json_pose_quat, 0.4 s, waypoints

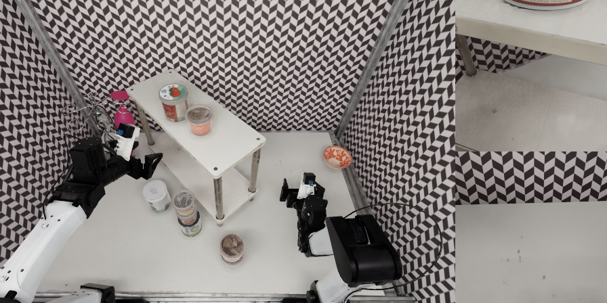R 377 -297 127, 98 -3 -18, -4 -100 0, 90. L 377 196 308, 81 -47 -35, -50 -87 0, 89. Camera -107 -48 883, 64 0 -77, 0 -100 -1
{"right": {"position": [0.377, -0.297, 0.127], "rotation": [0.010, 0.768, -0.015, 0.641], "gripper": 0.090}, "left": {"position": [0.377, 0.196, 0.308], "rotation": [0.147, 0.794, -0.211, 0.550], "gripper": 0.089}}

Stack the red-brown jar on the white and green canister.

{"left": {"position": [0.423, 0.175, 0.436], "rotation": [0.196, 0.783, -0.314, 0.500], "gripper": 0.090}}
